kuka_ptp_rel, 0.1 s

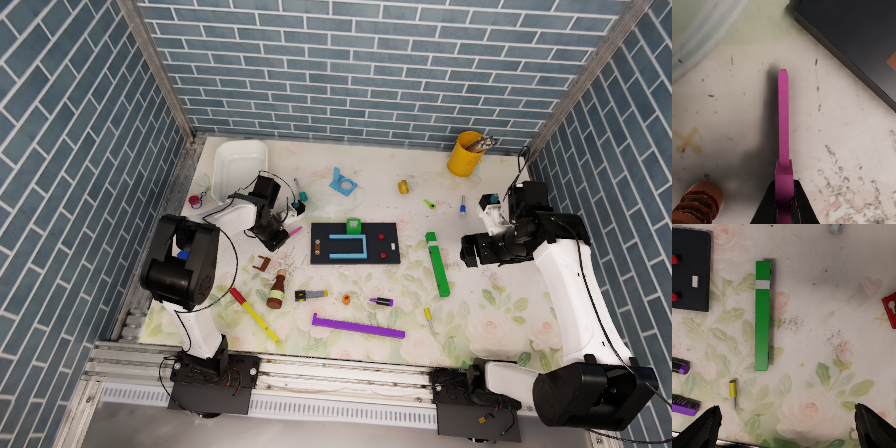R joints 1 75 72 -70 -3 -11, 268 -294 195, 28 6 -96, 21 -98 0, 92. L joints -12 105 62 -35 8 32, 348 209 24, 18 -18 -97, -71 -71 0, 9. Camera -107 35 911, 51 2 -86, 7 -100 2

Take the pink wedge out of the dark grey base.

L: PTP_REL {A1 0.31, A2 -0.68, A3 -1.33, A4 2.30, A5 1.06, A6 0.15}
L: GRIP(0.0)
